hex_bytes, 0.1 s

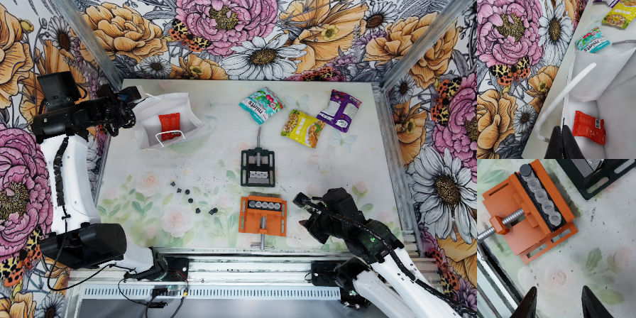R 219 779 100, -36 89 28, 61 0 79, 41. L -262 581 391, 60 49 64, 38 53 -76, 3. Camera 912, 1 94 35, 100 -1 0

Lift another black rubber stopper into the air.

8008008008008008008D18337D07E580083C876FFF
